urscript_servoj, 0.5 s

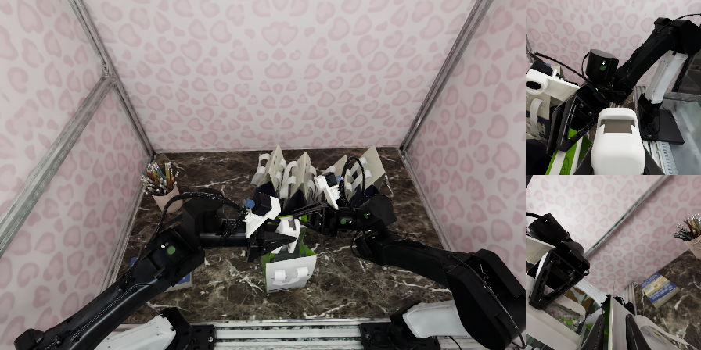R joints 27 79 33 63 -62 57, 226 -20 297, -1 99 14, 72 10 -68, 17. L joints -45 55 56 -15 40 6, 149 9 361, 8 -98 -19, -99 -10 7, 30. Camera -115 56 879, 63 1 -77, -1 -100 -2
servoj([0.4697, 1.3737, 0.5698, 1.0994, -1.0816, 1.0028]) # right
rq_move(206) # right
servoj([-0.7793, 0.9614, 0.9753, -0.2639, 0.6904, 0.1064]) # left
rq_move(169) # left

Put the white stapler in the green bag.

servoj([-0.8221, 0.9660, 0.9196, -0.0695, 0.5999, 0.0751]) # left
rq_move(198) # left
